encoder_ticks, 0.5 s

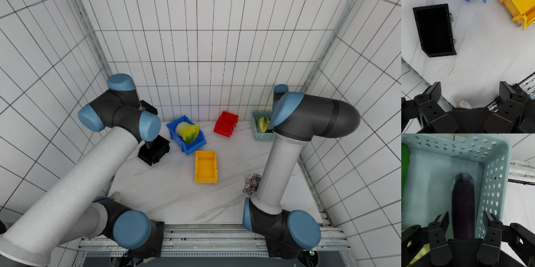R joints -200 -58 92 -120 -105 63, 617 -451 77, -16 -23 -96, -97 -12 19, 52. L joints -203 -116 116 -88 -89 18, 325 314 320, -2 2 -100, -65 -76 0, 85. Camera -133 56 898, 65 0 -76, 0 -100 -1
-224,1388,3097,683,848,2764,52,-262,725,3366,1049,1030,2249,85

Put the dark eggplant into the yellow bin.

-221,1397,3104,667,847,2762,52,-262,725,3366,1049,1030,2249,85
